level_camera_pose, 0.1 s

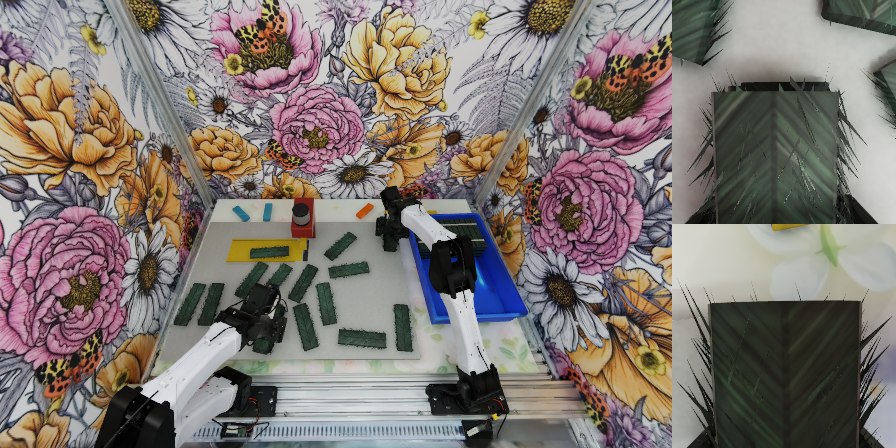R 209 847 677, 3 93 36, 99 0 -10, 68. L -192 847 319, 6 94 34, 98 0 -20, 67. Camera 885, 0 76 65, 100 0 0
R552712419503593536599500490068 L452712330506594534598500480067

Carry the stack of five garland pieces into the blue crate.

R552713417504594533600499491064 L452713329507594532598500479064
